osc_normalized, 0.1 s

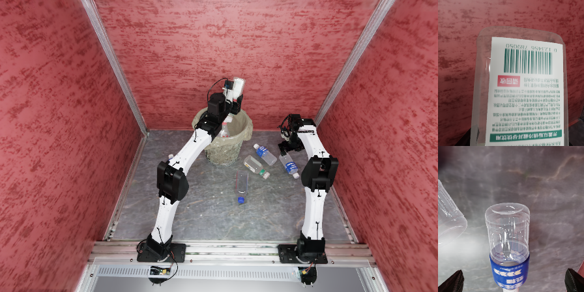R 480 -338 116, 11 -15 -98, 25 -95 18, 86. L 576 -9 418, 89 -46 2, -46 -89 1, 57. Camera -126 68 903, 63 -1 -77, 1 -100 1

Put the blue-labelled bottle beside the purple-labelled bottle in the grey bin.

[0.000, 0.000, 0.000, -0.002, -0.005, 0.001, -0.91, -0.006, 0.001, 0.025, -0.006, -0.019, -0.005, 0.60]
